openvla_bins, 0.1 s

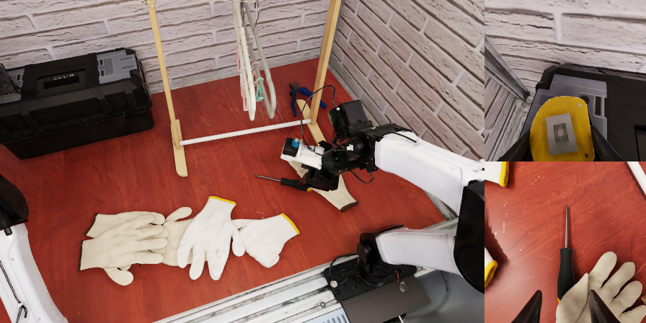R 155 32 768, -47 29 84, 26 -86 44, 46. L -616 -193 768, -42 -24 88, 86 -41 30, 53. Camera 721, 0 -59 -81

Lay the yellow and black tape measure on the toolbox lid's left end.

128 128 128 128 128 128 127 128 128 128 128 129 129 34
